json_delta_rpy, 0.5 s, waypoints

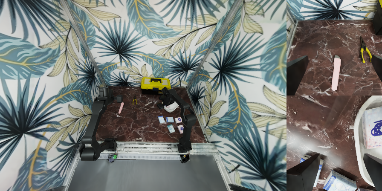R 371 -183 94, -1 5 -100, 48 -87 -5, 60. L 354 302 285, 76 -2 -64, -1 -100 2, 86. Camera -95 40 891, 61 0 -79, 2 -100 1

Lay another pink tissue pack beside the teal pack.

{"right": {"position": {"x": 69.7, "y": -60.5, "z": -1.9}, "rotation": {"roll": 4.3, "pitch": 0.8, "yaw": 13.4}}, "left": {"position": {"x": 0.0, "y": -0.2, "z": 0.1}, "rotation": {"roll": -0.1, "pitch": -0.1, "yaw": 0.1}}}
